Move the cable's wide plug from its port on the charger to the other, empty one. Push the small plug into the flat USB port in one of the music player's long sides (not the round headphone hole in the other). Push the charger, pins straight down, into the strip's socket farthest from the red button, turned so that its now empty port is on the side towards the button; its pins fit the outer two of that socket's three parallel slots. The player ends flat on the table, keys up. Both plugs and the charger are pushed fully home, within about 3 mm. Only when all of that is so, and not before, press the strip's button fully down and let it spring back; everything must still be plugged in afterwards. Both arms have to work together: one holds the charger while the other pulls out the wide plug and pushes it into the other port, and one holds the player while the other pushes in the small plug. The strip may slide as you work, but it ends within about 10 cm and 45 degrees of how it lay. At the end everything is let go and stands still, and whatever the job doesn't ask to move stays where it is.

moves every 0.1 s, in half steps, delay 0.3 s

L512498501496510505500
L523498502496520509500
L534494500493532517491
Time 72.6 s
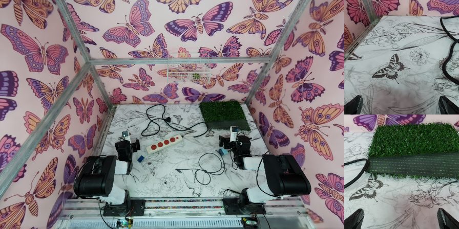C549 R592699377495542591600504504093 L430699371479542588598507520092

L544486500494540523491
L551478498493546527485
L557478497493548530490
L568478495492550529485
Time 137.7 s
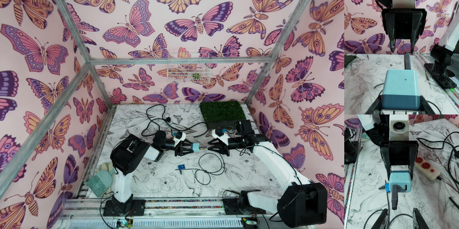C549 R548667342412546514520509598030 L531675343598498483483492402040

R494498488
R495500486
R495500486
R497498488
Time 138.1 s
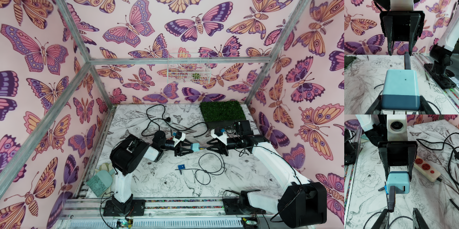C549 R547667343412545514520509598030 L531674343598497483483492402040

R496496492
R496498495
R496498495
R498498496
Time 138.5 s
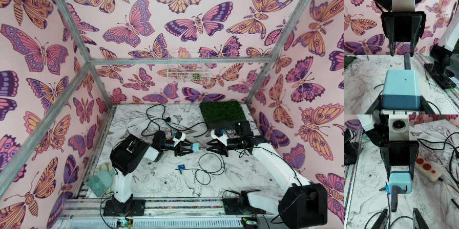C549 R547667342412545514520509598030 L531674343598497483483492402040

hold
hold
hold
hold
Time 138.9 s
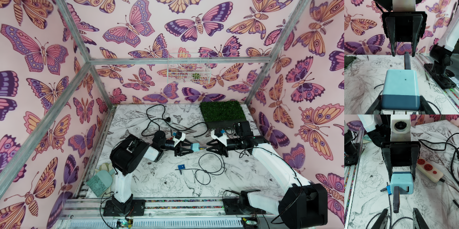C549 R547667341411544513519510598030 L531674343598497483483492402040

R488502496500500497500
R476506495501500496500
R478506496
R484512508502504494500
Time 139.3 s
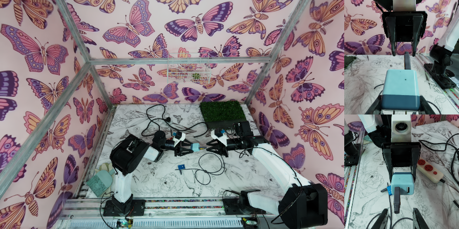C549 R547667341411543513519510598030 L531674343598497483483492402040

R488514516502508494500
R487516518502506494500
R490516517502506494500
R490514520504506495500
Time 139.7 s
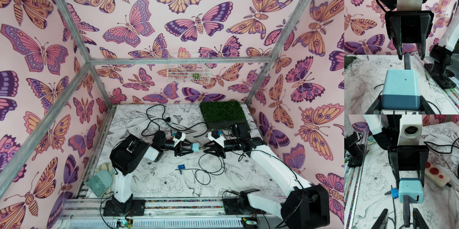C549 R542667339410543510516511598030 L531674343598497483483492402040

R489518519502506494500
R491518516502506494500
R494516518502508494490
R499516519502508494490
